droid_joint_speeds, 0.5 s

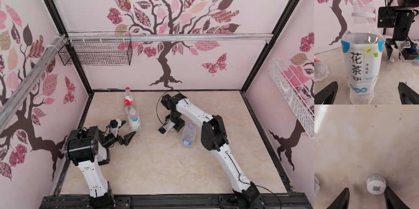R joints 35 149 138 -82 0 -95, 402 -29 26, -4 -3 -100, 77 63 -5, 55. L joints 12 112 22 83 61 3, 358 235 105, 66 -75 -5, -75 -66 4, 92. Camera -137 74 874, 65 0 -76, -1 -100 -1

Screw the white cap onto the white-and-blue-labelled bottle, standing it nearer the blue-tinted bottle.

[0.00, 0.04, 0.01, 0.03, 0.00, -0.01, 0.40, -0.15, 0.08, 0.11, -0.03, -0.14, 0.00, 0.00]
